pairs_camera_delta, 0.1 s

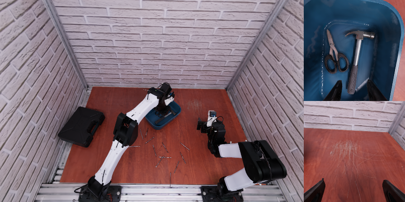R 349 120 937, 8 -51 86, 100 1 -9, 89. L 76 72 979, 22 44 87, 72 52 -45, 39. Camera 887, 3 -63 -78

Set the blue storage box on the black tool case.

R: position x=+0 y=+0 z=+0 | L: position x=-13 y=-10 z=-30 rotation rx=-1.5 ry=-8.0 rz=-11.5 grip=+1
